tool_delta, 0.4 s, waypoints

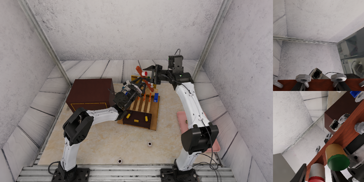R 43 473 552, -83 32 46, -10 72 -69, 43. L 36 544 572, 60 -38 71, -44 -89 -11, 48. Camera 881, -1 74 67, 100 1 0

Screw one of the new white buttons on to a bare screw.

R500500500500500399499 L499500500501501500457
